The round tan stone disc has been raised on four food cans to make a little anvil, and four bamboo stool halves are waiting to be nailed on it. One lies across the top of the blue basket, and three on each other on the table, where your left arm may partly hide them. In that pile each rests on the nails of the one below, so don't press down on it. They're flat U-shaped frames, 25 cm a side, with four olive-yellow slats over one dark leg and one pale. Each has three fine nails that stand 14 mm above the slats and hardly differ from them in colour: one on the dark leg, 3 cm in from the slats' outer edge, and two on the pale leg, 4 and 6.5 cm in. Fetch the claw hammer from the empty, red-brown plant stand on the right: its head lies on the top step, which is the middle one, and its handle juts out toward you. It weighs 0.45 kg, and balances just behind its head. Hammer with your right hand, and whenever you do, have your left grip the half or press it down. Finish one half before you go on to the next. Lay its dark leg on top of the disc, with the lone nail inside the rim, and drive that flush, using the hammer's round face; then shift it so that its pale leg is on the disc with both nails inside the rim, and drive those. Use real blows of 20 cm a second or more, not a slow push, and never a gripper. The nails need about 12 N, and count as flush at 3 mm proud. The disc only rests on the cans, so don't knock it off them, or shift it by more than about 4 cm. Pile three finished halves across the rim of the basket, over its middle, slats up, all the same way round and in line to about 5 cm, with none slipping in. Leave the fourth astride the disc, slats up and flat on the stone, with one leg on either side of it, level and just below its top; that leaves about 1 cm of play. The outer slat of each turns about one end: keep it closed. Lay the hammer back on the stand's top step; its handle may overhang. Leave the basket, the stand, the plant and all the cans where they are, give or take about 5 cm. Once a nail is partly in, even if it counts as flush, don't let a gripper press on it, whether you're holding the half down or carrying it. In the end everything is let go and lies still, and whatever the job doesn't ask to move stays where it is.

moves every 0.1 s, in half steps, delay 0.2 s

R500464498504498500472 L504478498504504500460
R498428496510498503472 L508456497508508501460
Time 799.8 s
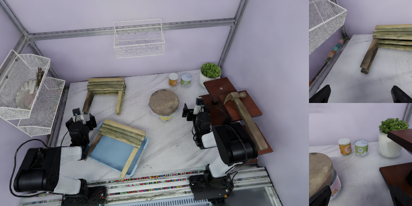C555 R550696384499519598600501501088 L392697368463530588593515534088

R497388486504496500485 L519448483498516498472
R497370482494494500500 L526450470488522497492
R498374472476492496500 L533470454468530498500
R499400462458492493500 L542490447452536497500
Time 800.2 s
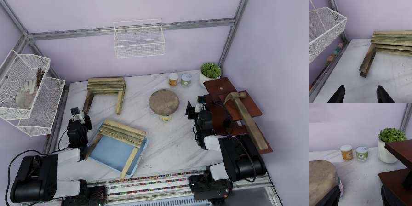C555 R550683382498514599600502502060 L393690366466527590594513531044

R508432448441490488500 L546512439442540498500
R514450439431488487500 L553532429434544495500
R541460427429488487500 L556550420430544495500
R560464414429486487500 L556552414430546493500
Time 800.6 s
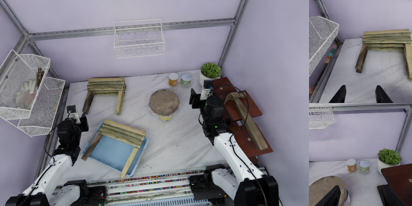C555 R550655379494520598600502506060 L398681360480538590598515515042

R588488410433484489500 L558542414436546494500
R600506411436478492500 L556530414442546492500
R604534417442474498500 L558522416448546492500
R596542422450468501500 L556516416453544491500
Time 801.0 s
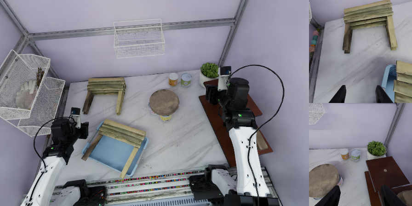C555 R566641371498544590600497504060 L405685350498563578599514491042

R577534431462464503500 L552514421457540491500
R562522440472464504500 L545512429461536491500
R533508454484466503500 L536510442468530494500
R514502465490470503500 L529506452476524494500
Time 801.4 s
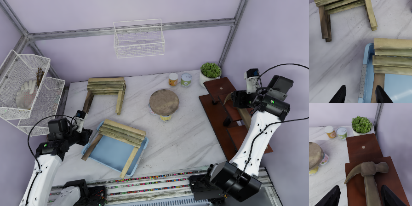C555 R591646361497566576600498506060 L412687340514577562595506470042

R490496477496476504500 L520500467484516495500
R481492487500482504500 L513496479490510495500
R479492491502488504500 L509492487494506498500
R482490495502492502500 L507490490
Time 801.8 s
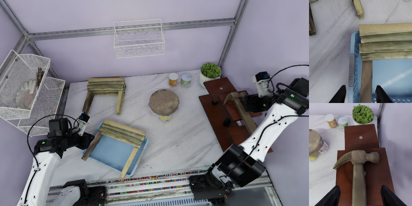C555 R597648356489571570599499517060 L415689334522584550592500460042

R486488497502494502500 L506488494
R488488497 L506488494
R490490497 L506490496
R494494500 L504496496
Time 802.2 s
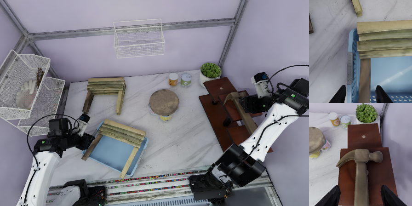C555 R596648356487571569598499519060 L415689333522584549591500460042

L502500496
hold
hold
hold
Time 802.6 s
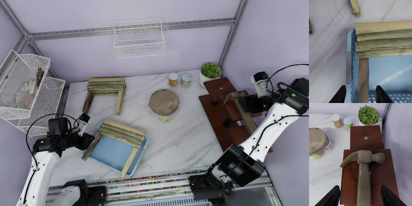C555 R595646355485570570598500521060 L416688333523584549591499459042

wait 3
R501518508 L507528509
R503536516500502500500 L513556513
R504548522 L515576517
R506552526502506498500 L507584513
R508544529504506494500 L497572516504492502500
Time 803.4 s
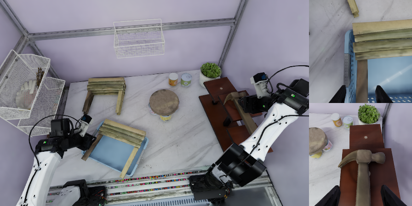C555 R595650356484571569598502521060 L418692333525584548590498457042

R508540527505506492500 L493560516506492502500
R511522519505506492500 L493540514506492502500
R509522513503506492500 L493522514506494502500
R508522507503504492500 L493510510504494502500
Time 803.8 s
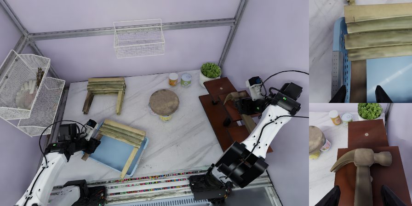C555 R595659360484571569598504520060 L419704333525585547590497457042

R504528502502504494500 L494510506
R504526502502504494500 L494514500
R504520502502504494500 L494514500
R504516502503502492500 L494514498
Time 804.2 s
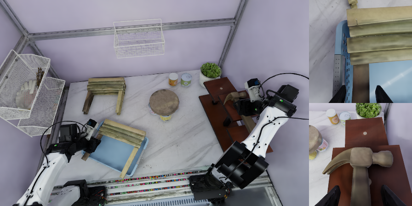C555 R596662361484570569598503519060 L419703335525583550591499458042

R502518500502502494500 L496510498
R502520500500502494500 L498506500
R502514500500502494500
R502508500500502494500
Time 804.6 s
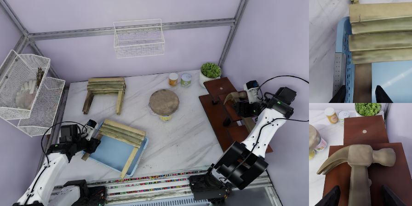C555 R596665361485570570598503519060 L418705335523584549591499460042

R502506500500502494500
R500506498500502494500
R500506498
R500506498
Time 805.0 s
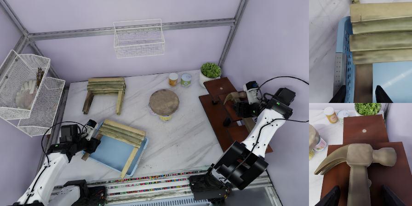C555 R596665361485570570598502519060 L418705335523584550592499460042

hold
hold
hold
hold
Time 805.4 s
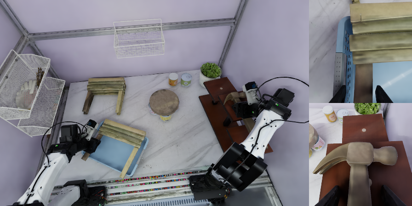C555 R596666361487570570598500518060 L418705335523584550592499460042

hold
hold
hold
R498500500500500500460 L500500498500502500460
R498500500500500500460 L500500498500502500460
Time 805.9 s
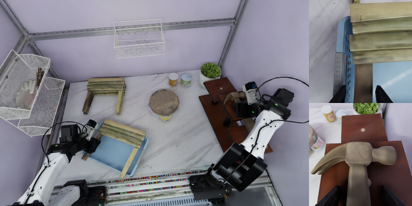C555 R596666361488570570598500518060 L418705335523584549592499460042

R498500500500500500460 L500500498500500500475
R500500500500500500473 L500500498500500500475
R500500500500500500473 L500500498500500500475
R500500500500500500473
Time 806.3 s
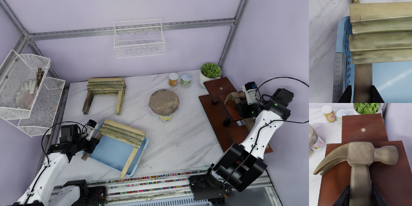C555 R596666361488570570598500518027 L418705335523584549592499460025

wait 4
R494482502500500502490 L501472514508500501490
R488466503498500506490 L502446530516500501490
R467436510495498512490 L508412535516502501490
R451408517497496520490 L515378539516502501490
R416406532498494532490 L552384558512510499490
R387416538497494542490 L584412566506514496490
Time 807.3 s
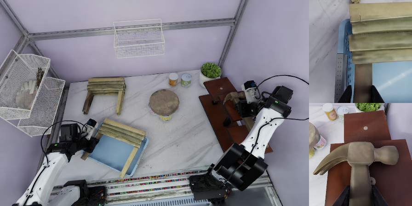C555 R594664361485574566598504517027 L418701336522584550591501459025

R363442541490494553490 L607462570494518496490
R355454542488496561490 L611484574492516495490
R356456548489498565490 L611484582496516496490
R358448552491500568490 L614472594504516496490
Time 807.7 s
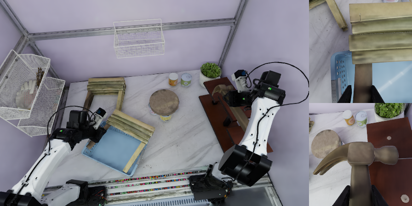C555 R576656366470575559595522521027 L432692344527585545585501447025

R360442554495498568490 L619462606511518493490
R363436561499498568490 L624460615515518491490
R369436561501498568490 L628460617515520491490
R374440559501496570490 L630462615515520491490
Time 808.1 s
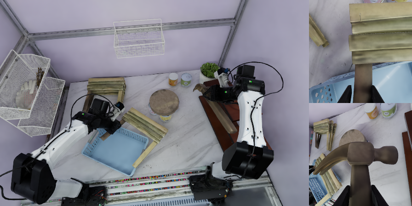C555 R552657371447571547584553514027 L451695355531589534576499435025

R380450554499494572490 L631464611513522491490
R386456552499494572490 L627468603511524493490
R392458549501492572490 L610486584507522492490
R399452547503490572490 L594504565505520492490
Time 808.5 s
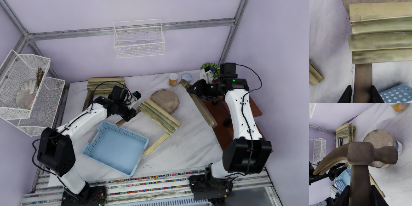C555 R536657375432560543568573507027 L468693370535588533569501427025

R405448544507488573490 L562522536501516492490
R409444542509488573490 L541528521501510492490
R411446536511488573490 L529522514503508490490
R413446534513486573490 L527518516507506488490
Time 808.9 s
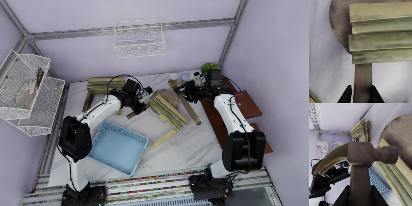C555 R519663380416540538540591492027 L480699379536589529562501422025

R434464530522486560490 L527520516507504488490
R450484525529488550490 L525528512505504490490
R467488516534490536490 L522522508503502492490
R481480509536490525490 L518518505501502492490
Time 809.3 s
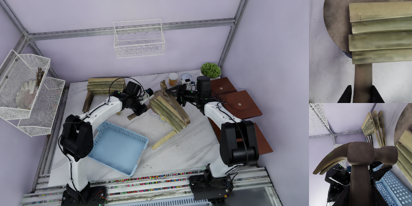C555 R510670383409523535518597482027 L480701380538587531561502421025

R489448507541492517490 L516514503498502494490
R493424508547492511490 L516512501496502494490
R495422508545492509490 L514512499496502496490
R496432506540494507490 L514512501496502496490
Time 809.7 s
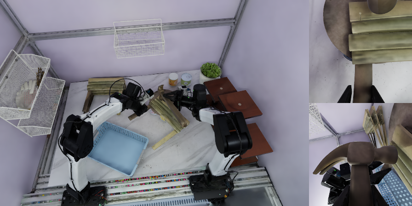C555 R508678384407515535508597479027 L481702381539586533561503421025

R496440504536494504490 L514512499496502496490
R498442506534494504490 L512510499
R498446506532496504490 L508506497
R497450508530498504490 L506504496
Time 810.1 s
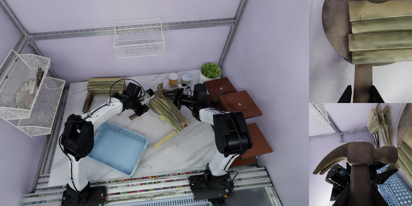C555 R507675384407512534507598484027 L482703381540585533561502420025

R499456510526500502490 L506504496
R501468508520500501490 L504504496
R502480506512500501490 L500504496
R502492502 L500504494
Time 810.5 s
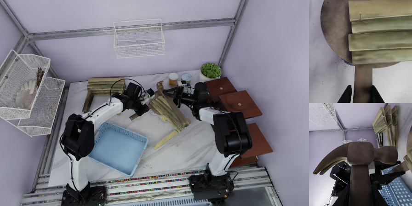C555 R507670384406507533505600495027 L483703382541585532561501420025

L500504496
L500504496
L500504496
L498504496
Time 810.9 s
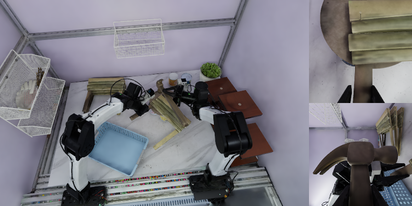C555 R507668384406505533505600498027 L483703382541585532561501421025

L498504496
L498504496
L498504496
R498500504500508500490 L498504496
R495498508502514500490 L498504496
R496496506502514500490 L500504496
R496496502502512500490 L500504496
R496602496502508500490
R499710492
R499598492
